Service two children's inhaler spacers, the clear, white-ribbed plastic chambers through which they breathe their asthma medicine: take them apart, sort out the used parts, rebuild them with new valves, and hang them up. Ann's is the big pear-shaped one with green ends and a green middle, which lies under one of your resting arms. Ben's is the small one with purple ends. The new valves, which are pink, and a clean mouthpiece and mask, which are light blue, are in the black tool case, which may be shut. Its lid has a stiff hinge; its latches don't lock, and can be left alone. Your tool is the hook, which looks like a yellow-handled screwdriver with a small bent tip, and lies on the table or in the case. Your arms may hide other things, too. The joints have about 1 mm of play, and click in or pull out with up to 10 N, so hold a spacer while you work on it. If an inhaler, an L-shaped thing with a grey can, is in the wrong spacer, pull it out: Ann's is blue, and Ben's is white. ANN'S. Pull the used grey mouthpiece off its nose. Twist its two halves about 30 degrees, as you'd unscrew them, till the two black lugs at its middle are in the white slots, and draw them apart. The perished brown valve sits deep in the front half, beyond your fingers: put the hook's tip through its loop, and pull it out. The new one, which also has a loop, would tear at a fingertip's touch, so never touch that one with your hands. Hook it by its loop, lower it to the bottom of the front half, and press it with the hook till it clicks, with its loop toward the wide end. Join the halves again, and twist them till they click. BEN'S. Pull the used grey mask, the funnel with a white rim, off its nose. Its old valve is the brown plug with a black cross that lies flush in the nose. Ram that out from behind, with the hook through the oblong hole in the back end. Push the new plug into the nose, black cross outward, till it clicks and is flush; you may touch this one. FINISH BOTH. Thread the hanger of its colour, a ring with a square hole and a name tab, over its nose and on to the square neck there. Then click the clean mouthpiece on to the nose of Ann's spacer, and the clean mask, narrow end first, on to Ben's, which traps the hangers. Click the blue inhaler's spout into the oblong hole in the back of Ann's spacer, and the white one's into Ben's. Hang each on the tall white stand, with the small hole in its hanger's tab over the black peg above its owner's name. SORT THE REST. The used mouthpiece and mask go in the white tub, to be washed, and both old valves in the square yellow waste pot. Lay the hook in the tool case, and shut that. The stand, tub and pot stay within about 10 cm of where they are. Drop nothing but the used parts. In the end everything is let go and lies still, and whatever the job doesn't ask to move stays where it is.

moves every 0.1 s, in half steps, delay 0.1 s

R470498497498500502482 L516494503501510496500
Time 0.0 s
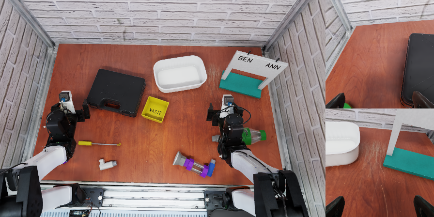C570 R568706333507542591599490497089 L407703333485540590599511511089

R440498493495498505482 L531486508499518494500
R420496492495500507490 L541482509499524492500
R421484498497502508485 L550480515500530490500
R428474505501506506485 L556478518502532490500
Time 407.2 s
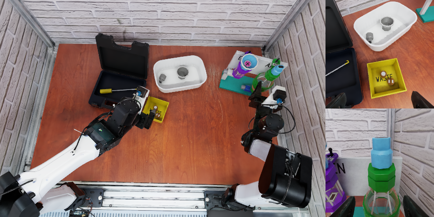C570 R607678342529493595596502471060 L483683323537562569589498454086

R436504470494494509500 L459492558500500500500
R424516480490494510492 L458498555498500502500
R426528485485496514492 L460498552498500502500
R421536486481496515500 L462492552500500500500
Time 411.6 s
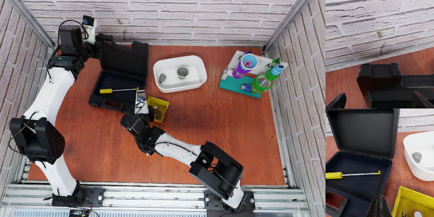C570 R475701335486541590599512509000 L437674387520556580597498477086

R445542492495498483500
R449546491495498483500
R447546490495498481500
R436544495497498481500
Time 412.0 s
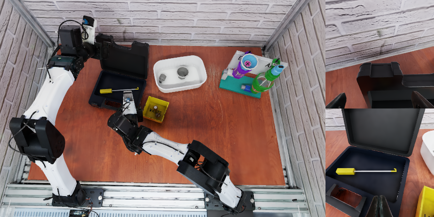C570 R463703335484543589599510513000 L437674387520556580597498477086

R447542490497498483500
R461544489497498483500
R473542493497500483500
R474540497499502484500
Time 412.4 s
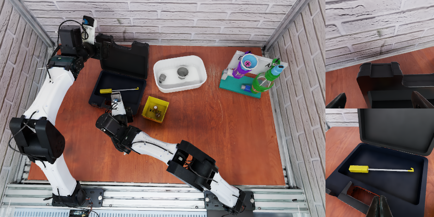C570 R454705334482544588598508516000 L437674387520556580597498477086

R476540496499502486500
R481540493499500486500
R487540494499500486500
R489538494501502486500
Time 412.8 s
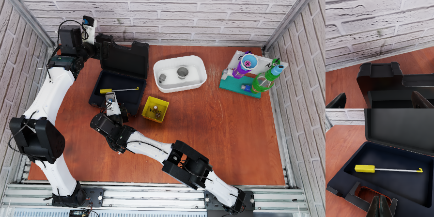C570 R449707334481544588598507518000 L437674387520556580597498477086

R487536496501502486500
R487536494501500486500
R489536494501500486500
R497534493501502486500
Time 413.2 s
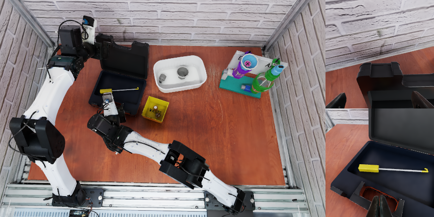C570 R446707334481544588598507518000 L437674387520556580597498477086

R501534496500502488500
R503532494501502486500
R505532497500502488500
R505532497500502488500
